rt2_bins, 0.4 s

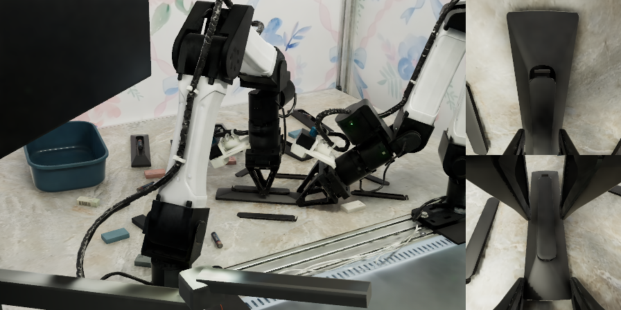R 180 -59 14, 46 64 -62, 81 -58 0, 44. L 225 5 33, -2 -4 -100, 82 -58 0, 29. Camera -829 658 639, 80 -44 -40, -48 -88 1

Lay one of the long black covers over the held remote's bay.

0 128 128 128 128 128 128 162 128 127 130 126 127 128 172
